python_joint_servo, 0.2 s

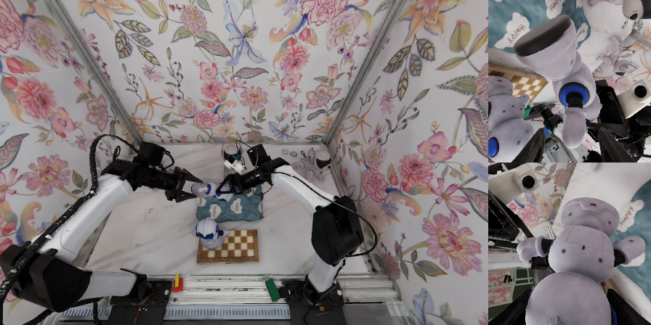R joints 28 104 84 -41 -58 13, 297 17 207, -17 87 -46, 43 -36 -83, 78. L joints -13 84 77 -58 43 -71, 289 115 241, 15 -74 -66, 68 -40 61, 55. Camera -52 -59 796, 64 0 -77, 0 -100 0
right.servo_j([0.491, 1.822, 1.472, -0.722, -1.012, 0.218])
right.gripper.move(0.078)
left.servo_j([-0.233, 1.463, 1.350, -1.016, 0.755, -1.243])
left.gripper.move(0.055)

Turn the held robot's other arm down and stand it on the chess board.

right.servo_j([0.491, 1.825, 1.475, -0.726, -1.007, 0.218])
right.gripper.move(0.037)
left.servo_j([-0.272, 1.459, 1.300, -0.909, 0.732, -1.274])
left.gripper.move(0.048)
